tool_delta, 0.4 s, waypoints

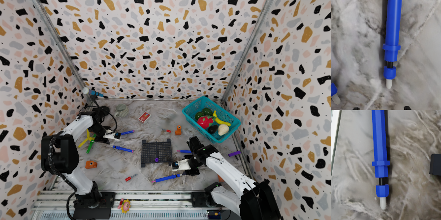R 109 811 244, -43 90 -7, -17 0 99, 38. L -345 804 423, 20 98 -2, -16 2 -99, 39. Camera 889, 1 76 64, 100 -1 0

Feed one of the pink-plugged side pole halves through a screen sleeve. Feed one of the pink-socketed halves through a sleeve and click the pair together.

R503493505503503494499 L508509509496503507499
